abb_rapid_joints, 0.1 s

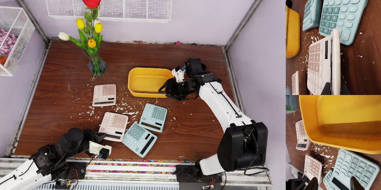R joints 10 94 70 -46 -34 25, 338 -140 139, 18 62 -76, -9 -76 -64, 46. L joints -46 27 9 -21 5 64, 142 128 65, 45 -63 -63, -74 14 -66, 14. Camera -19 -35 840, 44 -1 -90, 2 -100 2
T_ROB_R: MoveAbsJ [10.4,93.6,70.1,-46.3,-34.5,25.0], vmax, fine, tool0;
T_ROB_R: g_MoveTo 46.1;
T_ROB_L: MoveAbsJ [-46.1,26.7,8.9,-20.8,5.3,64.3], vmax, fine, tool0;
T_ROB_L: g_MoveTo 13.6;

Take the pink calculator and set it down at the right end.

T_ROB_R: MoveAbsJ [10.7,93.4,70.1,-46.2,-34.8,26.1], vmax, fine, tool0;
T_ROB_R: g_MoveTo 46.2;
T_ROB_L: MoveAbsJ [-50.8,26.2,20.1,-30.0,-1.2,59.3], vmax, fine, tool0;
T_ROB_L: g_MoveTo 0.0;
